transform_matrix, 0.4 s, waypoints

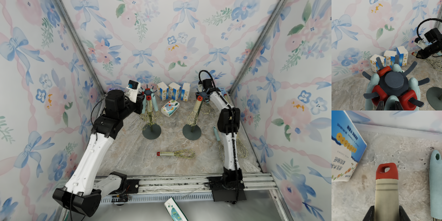R 620 -245 83, 57 8 -82, 13 -99 -1, 26. L 339 167 405, 84 -46 -29, -49 -87 -1, 14. Camera -130 79 913, 60 -5 -80, -4 -100 3
right matrix: 0.814 0.128 0.566 0.620 0.099 -0.992 0.082 -0.245 0.572 -0.011 -0.820 0.083; gripper: 0.026
left matrix: 0.246 -0.486 0.839 0.339 -0.146 -0.874 -0.463 0.167 0.958 -0.008 -0.285 0.405; gripper: 0.014

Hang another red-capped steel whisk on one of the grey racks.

right matrix: 0.770 0.178 0.613 0.579 0.109 -0.983 0.148 -0.256 0.629 -0.047 -0.776 0.159; gripper: 0.000
left matrix: 0.251 -0.459 0.853 0.346 -0.144 -0.889 -0.436 0.176 0.957 -0.014 -0.289 0.406; gripper: 0.013
